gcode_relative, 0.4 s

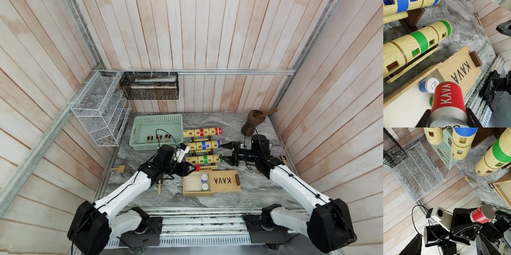R 276 -91 231, 34 89 -30, -59 -5 -81, 57. L 221 55 173, 23 -79 -57, -50 -60 63, 35. Camera -118 62 904, 63 -1 -77, -2 -100 0

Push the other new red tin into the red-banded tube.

T1 G91 G1 X0.0 Y0.0 Z0.0 A0.0 B0.0 C0.0 S57.5
T2 G91 G1 X21.6 Y-8.6 Z15.9 A-12.1 B-6.6 C-5.4 S23.2
